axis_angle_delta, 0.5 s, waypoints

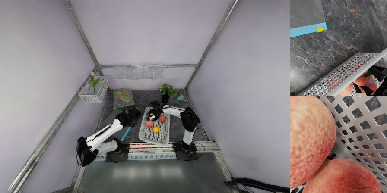R 281 -13 49, 1 42 -91, 77 57 28, 71. L 212 138 172, 46 -18 -87, 70 -53 48, 90. Camera -115 66 884, 64 -2 -77, -2 -100 0

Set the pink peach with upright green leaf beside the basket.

right position: -0.3 -2.3 10.3; rotation: 0.33 -0.88 0.35 0.6; gripper: 5.2
left position: -0.4 -0.8 -0.1; rotation: 0.82 0.06 -0.57 1.4; gripper: 9.1
